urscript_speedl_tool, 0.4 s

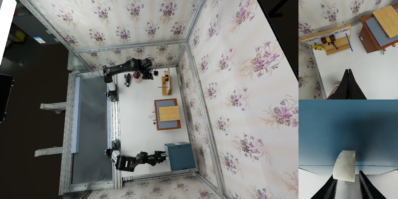R 143 1233 -203, 91 40 12, 13 0 -99, 44. L 22 992 476, 58 79 -19, -30 0 -95, 0. Camera 1279, 0 96 27, 100 0 0

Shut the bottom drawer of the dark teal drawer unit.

speedl(in_tool([-0.003, -0.003, -0.026, 0.01, 0.00, 0.04]), a=5) # right
rq_move(143) # right
speedl(in_tool([0.015, 0.017, 0.025, 0.01, 0.00, -0.01]), a=5) # left
rq_move(255) # left
